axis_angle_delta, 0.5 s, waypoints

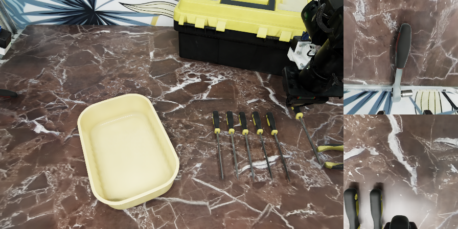R 359 -263 71, 24 0 -97, -1 -100 -1, 14. L 433 467 120, 2 10 -99, -100 1 -2, 35. Camera -9 -10 481, 63 3 -78, 3 -100 -1

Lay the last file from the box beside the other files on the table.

right position: 0.0 0.1 -2.0; rotation: 0.99 0.10 0.07 0.2; gripper: 0.0
left position: 0.7 2.6 -4.2; rotation: -0.12 0.92 0.36 1.6; gripper: 3.6
